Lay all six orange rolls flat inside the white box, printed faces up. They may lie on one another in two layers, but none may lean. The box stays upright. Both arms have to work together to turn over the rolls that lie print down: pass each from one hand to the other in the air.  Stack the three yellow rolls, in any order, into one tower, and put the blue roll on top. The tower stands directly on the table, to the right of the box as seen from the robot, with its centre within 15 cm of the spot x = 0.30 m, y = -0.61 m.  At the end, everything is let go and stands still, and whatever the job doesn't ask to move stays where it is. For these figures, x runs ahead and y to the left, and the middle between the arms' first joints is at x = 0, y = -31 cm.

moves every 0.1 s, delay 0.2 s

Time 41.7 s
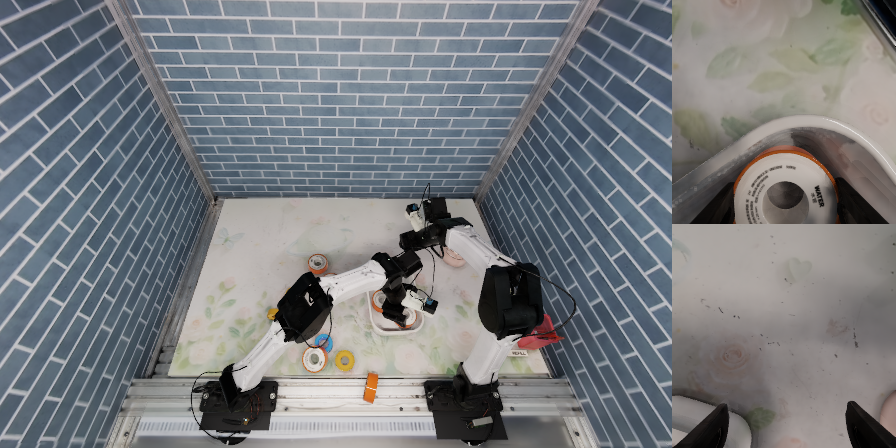C552 R568702392480588544593502538080 L559716331545585473451498413070

L499506498
L499504499
L500502500
L500501500501500500514
L500501501501500501510
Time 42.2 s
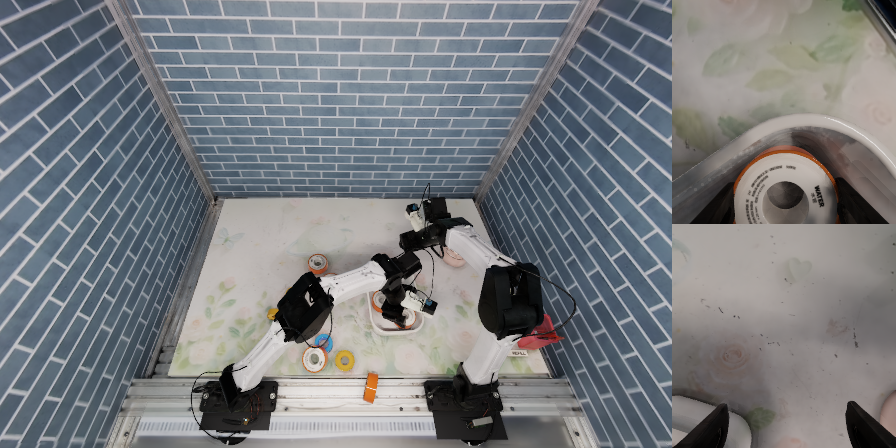C552 R568702392480588544593502538080 L559717331545585473451498413070

L499501501501500501509
hold
hold
hold
hold
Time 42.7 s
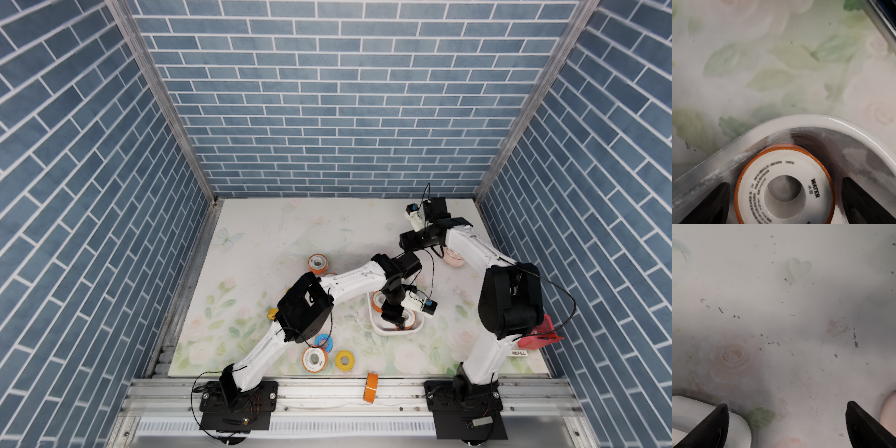C552 R568702392480588544593502538080 L559717331545585473451498413080

hold
hold
L501484501
L503469501
L504463501
